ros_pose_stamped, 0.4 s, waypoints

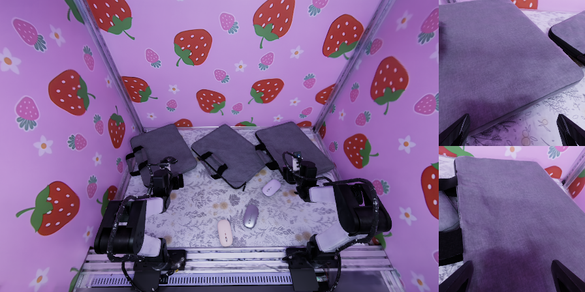R 398 -318 78, 86 -10 -49, -1 -98 19, 86. L 359 310 67, 84 6 -55, 8 -100 2, 94. Camera -123 63 879, 64 0 -77, -1 -100 -1
right_pose: {position: {x: 0.3981, y: -0.3185, z: 0.0776}, orientation: {x: 0.863, y: 0.045, z: 0.496, w: 0.084}}
right_gripper: {position: 0.0857}
left_pose: {position: {x: 0.3593, y: 0.3097, z: 0.0675}, orientation: {x: -0.878, y: -0.040, z: -0.476, w: 0.013}}
left_gripper: {position: 0.0938}

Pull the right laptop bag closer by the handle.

right_pose: {position: {x: 0.4318, y: -0.2678, z: 0.0915}, orientation: {x: 0.863, y: 0.028, z: 0.497, w: 0.088}}
right_gripper: {position: 0.0723}
